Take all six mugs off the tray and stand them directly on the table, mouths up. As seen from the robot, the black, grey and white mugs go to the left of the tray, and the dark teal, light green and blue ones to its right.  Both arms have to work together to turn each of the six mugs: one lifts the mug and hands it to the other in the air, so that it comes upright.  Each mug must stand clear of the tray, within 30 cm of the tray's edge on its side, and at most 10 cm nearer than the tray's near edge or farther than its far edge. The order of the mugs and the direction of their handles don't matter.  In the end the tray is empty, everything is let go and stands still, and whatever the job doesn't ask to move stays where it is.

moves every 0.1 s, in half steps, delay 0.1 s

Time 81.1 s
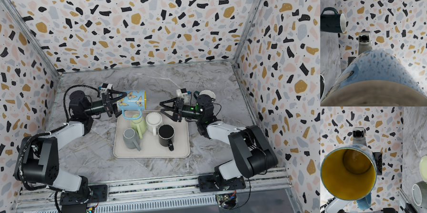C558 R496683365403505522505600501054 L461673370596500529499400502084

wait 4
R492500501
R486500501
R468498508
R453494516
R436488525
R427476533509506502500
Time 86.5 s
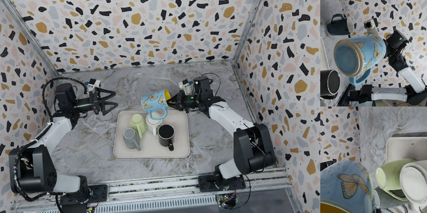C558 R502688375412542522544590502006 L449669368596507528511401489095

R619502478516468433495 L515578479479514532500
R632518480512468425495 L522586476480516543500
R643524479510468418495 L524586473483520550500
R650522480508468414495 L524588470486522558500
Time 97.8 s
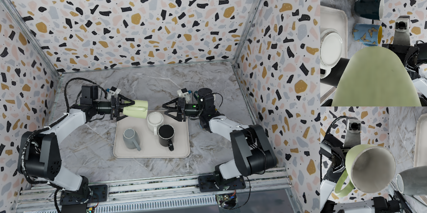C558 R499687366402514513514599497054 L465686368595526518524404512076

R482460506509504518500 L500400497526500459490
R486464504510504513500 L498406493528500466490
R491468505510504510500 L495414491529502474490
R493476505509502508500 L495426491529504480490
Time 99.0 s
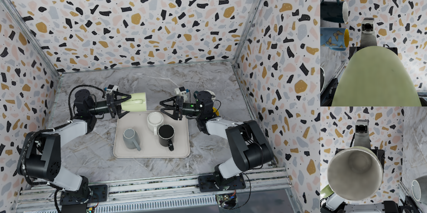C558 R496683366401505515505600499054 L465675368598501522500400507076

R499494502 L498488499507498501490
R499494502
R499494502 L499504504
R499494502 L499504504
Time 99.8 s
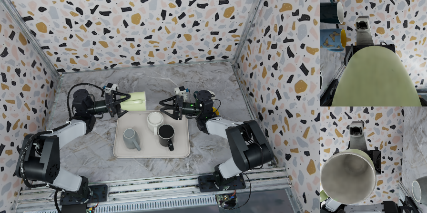C558 R495683367401505515505600500054 L465673368598500521500400502076

hold
hold
hold
hold
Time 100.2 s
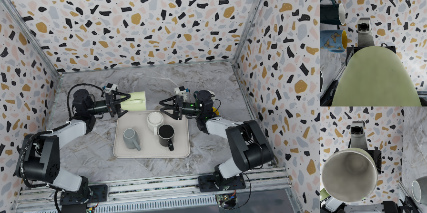C558 R495682367401505515505600500054 L465673368597501523500400503076

R494498501
R487498500
R469500503
R457504509
R441508516
R434516521
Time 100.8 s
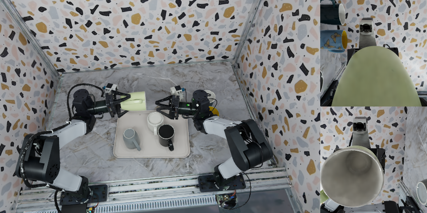C558 R490681366401504512505600502054 L465673368597501523500400503076

R433516523499506502500
R437514524499508502500
R447514524499508502500
R457510522499508502500
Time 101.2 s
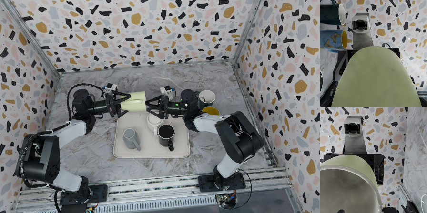C558 R479683367401505512505600502054 L465673368597501523500400503076

R471510520499508502500
R479510516496506502500
R490510515496504502500
R496510512
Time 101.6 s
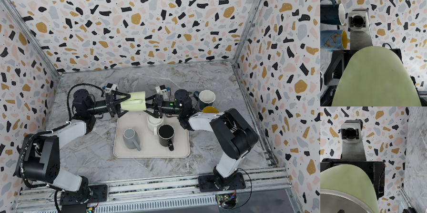C558 R474683369401505514505600503054 L465673368597501523500400503076

R498510509
R499510507
R499510507
R499512507
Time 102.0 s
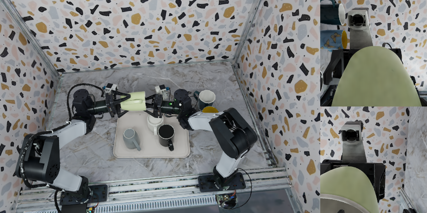C558 R473683369401505514505600503054 L465673368597501523500400503076

R501510506
R500506503
hold
hold
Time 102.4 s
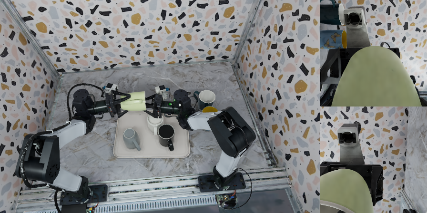C558 R473684370401504514505600501054 L465673368597501523500400503076

hold
R502504501
R502504501498500499460
R501504498498500499460
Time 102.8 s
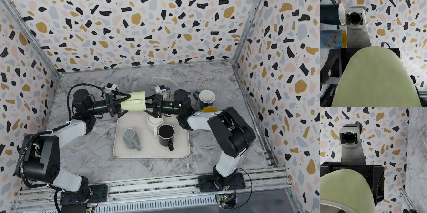C558 R473684370401504514504600501045 L465673368597501523500400503076

R501504498501500498464
R501504498498500499485
R503504500498500499493
R501506498498500499493
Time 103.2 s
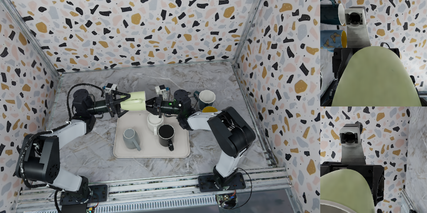C558 R473684370401504514504600502008 L465673368597500523500400503076

R501506498498500499493
R501506498
R501506498
R501506498
R501506498
R501506498
R501506498
R501506498
R501506498
R500506497
R500506497
R500504500
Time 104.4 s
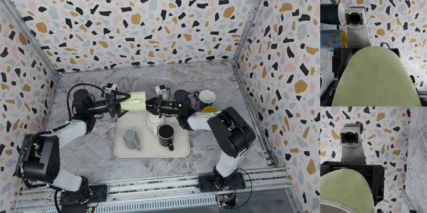C558 R473684370401503515504600502007 L465673368597500523500400503076

R500504500
R500504500
R500504500
R500504500
R500504500
R500504500
R500504500
R500504500
R500504500
R500504500
R500504500
L500502500500500500520
L499500502500500500520
R510504498 L493500499500500500518
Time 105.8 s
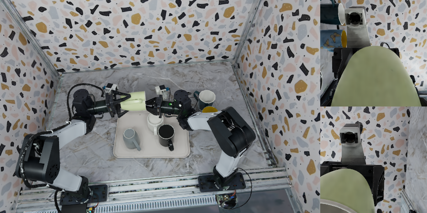C558 R473684370401503515504600502007 L465673368597500523500400503077

R517488498 L487502500
R533488491507500498494 L474500497494498498500
R550486489508500493494 L460500496494496498500
R573488487509500486494 L439500492494488498500
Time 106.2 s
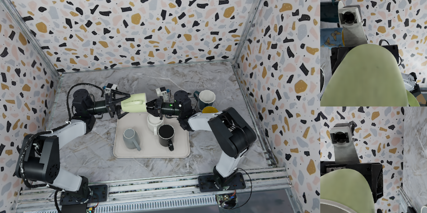C558 R475686369401508514507600498007 L464673367598501521500400501095

R581488483512498482494 L432500486494482498500
R584486473516494474493 L422506475494474498500
R582470466523488472494 L420522471487472497500
R578454460531484468494 L412540472478462495500
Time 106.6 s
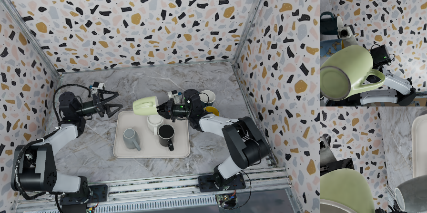C558 R487692368404522517521597490007 L453669367595498530500400493095

R578450460533480465494 L408542474475456493500
R581450463533478460494 L408542477475446493500
R590456459532476454494 L407542481475440490500
R605466453530478444494 L410548487472436487500
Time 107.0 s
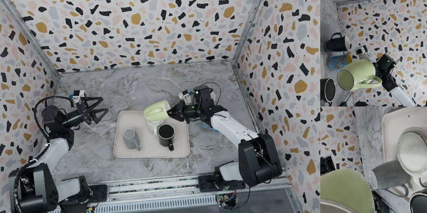C558 R504692362413546515546589494007 L436668361585497553503401488095

R617474448529478439494 L412554491470436483500
R633480443528478430494 L420558497467442481500
R643482441528476425494 L426560499468446479500
R652484440527476416494 L436562502468456476500
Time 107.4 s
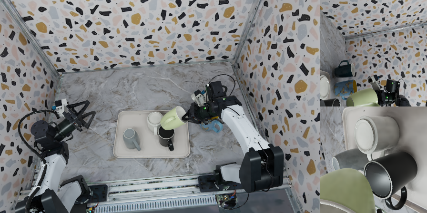C558 R524692355433573513574568501007 L424667357565495576507401487095

R657486442526476413494 L445564502468462476500
R651498450525476415494 L458562504468472476500
R646508459524478419494 L469560503470478476500
R622526473523482431494 L481558505472486477500
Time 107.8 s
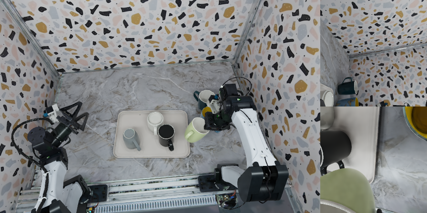C558 R548694345468594513595531511007 L417668357552495585508401489095

R605546482519484441494 L485558506472490477500
R575562496517488457494 L489556507472492477500
R554564513520490470494 L489554507474494479500
R530556532524492483494 L491552505474494479500
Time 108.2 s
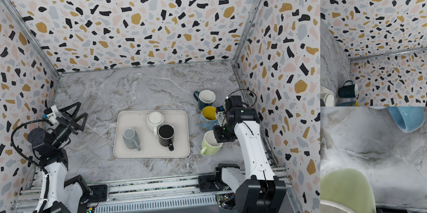C558 R563704336495599510598503517007 L416669357549495587508401490095

R516548544528494491494 L492552504475494480500
R508532550529496495494 L493544502478496482500
R504520552528498497494 L495532503484498487500
R503506551527498499494 L496514502493498492500
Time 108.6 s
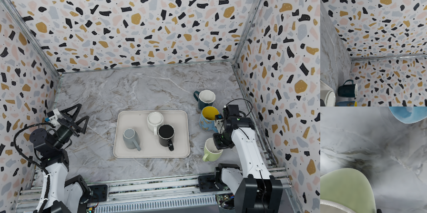C558 R565715335500600509598498520007 L415674357547499588501400499095

R502502548526498500494
R501502550526498500494
R501504550523498500494 L502494501
R501502550523500500494 L503492500
